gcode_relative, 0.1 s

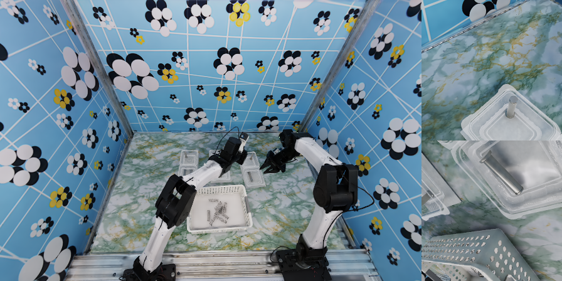R 359 -230 137, 0 56 -83, -57 -68 -45, 24. L 470 -142 163, 63 -61 -48, -69 -72 1, 11. Camera -74 84 878, 66 -7 -75, -10 -99 1

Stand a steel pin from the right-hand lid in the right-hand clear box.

T1 G91 G1 X-0.2 Y-1.5 Z-0.4 A-0.1 B-0.2 C0.1 S23.8
T2 G91 G1 X1.7 Y-2.3 Z-1.3 A0.4 B0.5 C0.0 S0.0
